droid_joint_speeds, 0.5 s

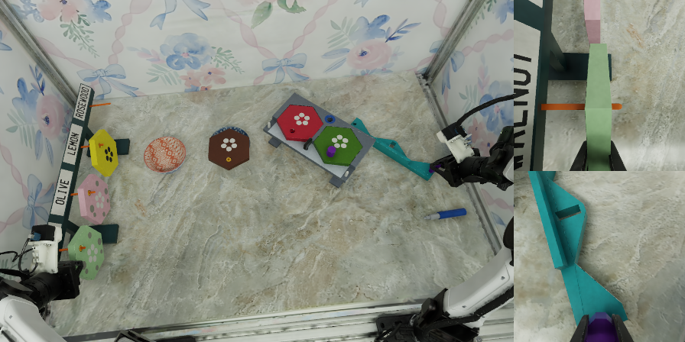R joints -34 110 68 -26 -33 -51, 390 -459 51, 55 28 -79, 40 -91 -4, 19. L joints 59 66 45 -53 32 53, 193 447 126, 57 -8 -82, -2 -100 8, 15. Camera 3 52 853, 47 -2 -88, -9 -100 -2

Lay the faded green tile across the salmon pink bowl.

[0.00, 0.00, 0.00, 0.00, 0.01, 0.00, 1.00, -0.27, -0.36, -0.15, -0.03, -0.09, -0.30, 1.00]
